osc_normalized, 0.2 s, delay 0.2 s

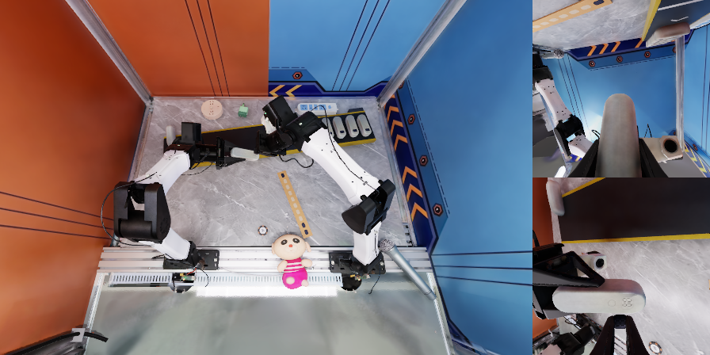R 352 64 210, 12 55 -83, 12 -83 -54, 11. L 351 124 181, 7 -98 -17, 99 4 16, 34. Camera 5 33 853, 36 0 -93, 2 -100 0

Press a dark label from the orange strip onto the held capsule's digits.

[0.000, 0.000, 0.004, 0.005, 0.004, -0.001, 1.00, 0.000, 0.000, 0.000, 0.000, 0.000, 0.000, 0.69]
